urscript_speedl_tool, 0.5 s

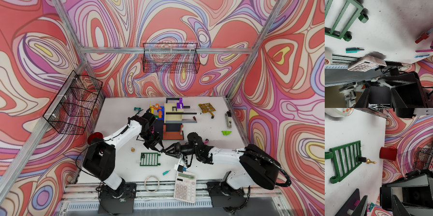R 30 759 295, -95 31 -1, -31 -95 -4, 31. L -7 751 315, 58 76 -29, 67 -25 70, 27. Camera 890, 1 77 64, 100 -1 0

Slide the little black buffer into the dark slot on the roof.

speedl(in_tool([0.000, -0.001, 0.012, -0.01, 0.00, 0.00]), a=5) # right
rq_move(166) # right
speedl(in_tool([0.001, 0.000, 0.001, 0.01, 0.00, 0.00]), a=5) # left
rq_move(255) # left
